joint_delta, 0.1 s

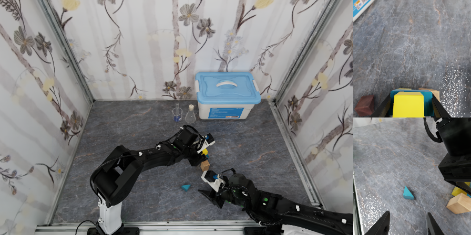R joints 56 53 16 6 -2 -3, 164 -51 120, 45 73 -51, 86 -51 2, 47. L joints -43 108 66 -4 16 15, 323 -63 92, 29 -65 -70, -92 -40 -1, 50. Camera -124 61 905, 63 0 -77, 0 -100 0

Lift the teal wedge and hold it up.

R500500500500500500499 L493498486503486485494
